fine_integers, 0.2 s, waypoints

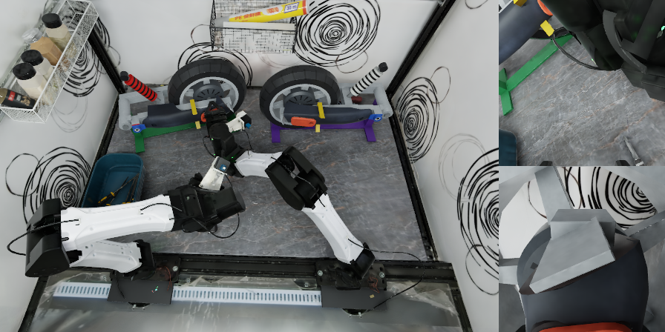R 503 133 147, 96 27 -2, -2 0 -100, 56. L 220 128 180, 83 14 -54, -18 -85 -49, 36. Camera -130 -11 886, 49 2 -87, 3 -100 0
50256,13337,14694,-13351,10208,-9934,5615,21971,12760,18021,-24090,5623,-12479,3629

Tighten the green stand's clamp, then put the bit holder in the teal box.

50216,13412,14449,-13414,10232,-9992,1505,20624,12569,15675,-25254,2058,-13511,3588
